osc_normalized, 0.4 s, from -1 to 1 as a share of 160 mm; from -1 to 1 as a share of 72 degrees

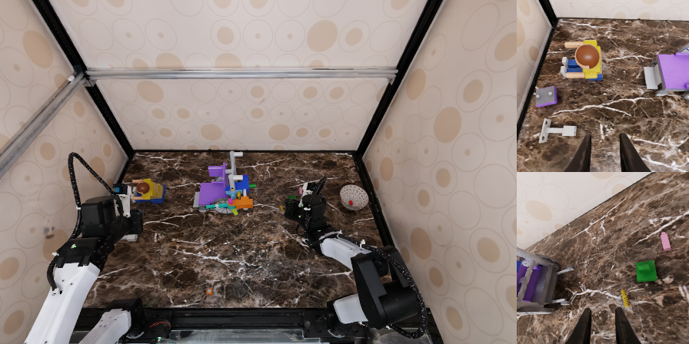R 380 -186 113, 82 29 -49, -1 -85 -53, 24. L 276 324 209, 75 4 -66, 6 -100 0, 27. Camera -109 -58 888, 64 -1 -77, 0 -100 1

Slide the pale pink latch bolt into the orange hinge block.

[0.337, -0.218, -0.151, -0.284, 0.100, 0.000, 0.49, 0.000, 0.000, 0.000, 0.000, 0.000, 0.000, 0.44]
